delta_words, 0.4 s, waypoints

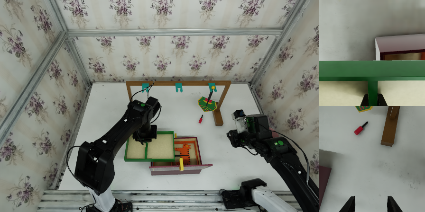R 334 711 385, -13 78 62, 98 0 20, 38. L -62 747 371, 4 100 -1, 100 -4 -2, 8. Camera 891, 0 79 61, 100 0 0

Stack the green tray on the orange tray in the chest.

R right 0 tipaway 0 close 1 L right 98 down 5 near 7 ccw 4 tipleft 3 close 8
